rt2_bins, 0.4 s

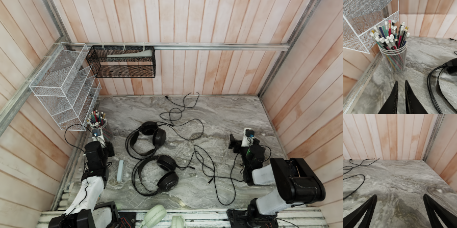R 364 -318 98, 97 -7 -21, -6 -100 3, 94. L 325 377 124, 87 21 -44, 22 -97 -3, 14. Camera -108 55 889, 62 -1 -79, -1 -100 0

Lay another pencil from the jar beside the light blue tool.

0 128 128 128 128 128 128 0 137 128 138 133 105 136 217
